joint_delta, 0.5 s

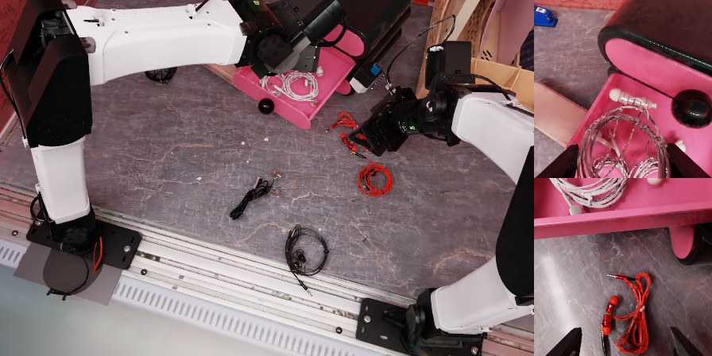R joints 14 96 57 -26 -30 -44, 337 -141 67, 24 55 -80, 90 -43 -2, 68. L joints -44 112 91 -38 -34 -41, 408 38 147, 70 9 -71, 12 -99 -2, 69. Camera -89 -65 704, 39 11 -92, 27 -96 0

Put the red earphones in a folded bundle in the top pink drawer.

R499551462671463562464 L555382319668675745482
